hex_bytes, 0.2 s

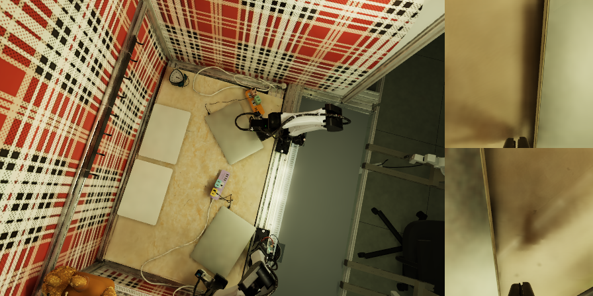R 221 1362 311, -4 100 -3, 89 5 46, 3. L -24 1384 -425, 4 100 5, 55 -7 83, 2. Camera 1406, 0 98 17, 100 0 0

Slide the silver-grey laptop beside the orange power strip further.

8027FE80D800800800F6A800800800800800800F70
